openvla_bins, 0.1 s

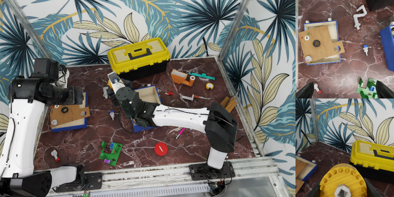R -139 -62 758, -47 -62 63, 86 -49 16, 60. L -314 -1 704, -1 10 100, 100 -7 2, 94. Camera 882, -1 -55 -84

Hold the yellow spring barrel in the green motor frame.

128 128 128 128 128 129 50 128 128 128 128 128 128 255
